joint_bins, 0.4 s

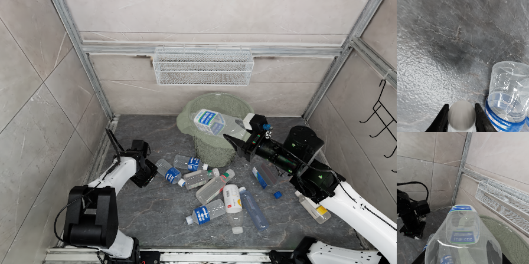R joints 41 64 67 -5 -10 -16, 276 -33 427, 64 77 -3, 75 -61 26, 57. L joints -3 88 54 -43 4 -54, 307 278 62, 23 -8 -97, 76 -61 23, 28. Camera -115 74 874, 65 -1 -76, 0 -100 1

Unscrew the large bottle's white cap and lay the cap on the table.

113 150 169 92 144 140 47 131 123 114 157 112 142 0
